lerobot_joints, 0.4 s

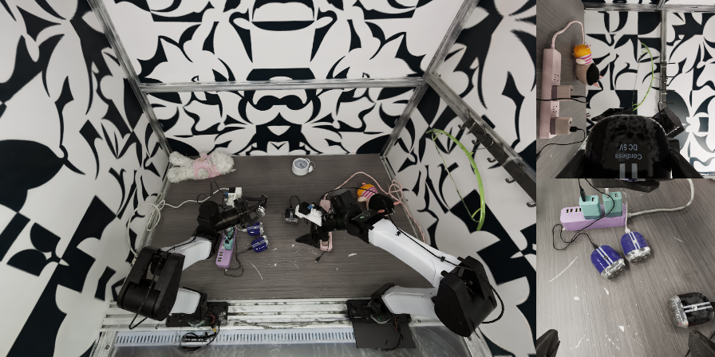R joints 30 74 50 -25 -34 -33, 243 -56 165, 18 75 -63, 97 -23 0, 97. L joints -14 81 26 56 51 -90, 301 87 211, 39 -92 0, 2 1 100, 57. Camera -121 67 901, 62 -1 -78, -1 -100 0
{"right_j1.pos": 30.2, "right_j2.pos": 73.8, "right_j3.pos": 49.5, "right_j4.pos": -25.1, "right_j5.pos": -34.3, "right_j6.pos": -33.2, "right_grip.pos": 100, "left_j1.pos": -14.3, "left_j2.pos": 80.8, "left_j3.pos": 26.3, "left_j4.pos": 56.4, "left_j5.pos": 51.0, "left_j6.pos": -90.3, "left_grip.pos": 59}

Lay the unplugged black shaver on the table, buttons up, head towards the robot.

{"right_j1.pos": 33.6, "right_j2.pos": 85.0, "right_j3.pos": 37.8, "right_j4.pos": 33.3, "right_j5.pos": -41.1, "right_j6.pos": -6.2, "right_grip.pos": 100, "left_j1.pos": -14.2, "left_j2.pos": 81.1, "left_j3.pos": 26.4, "left_j4.pos": 56.2, "left_j5.pos": 51.4, "left_j6.pos": -90.2, "left_grip.pos": 41}
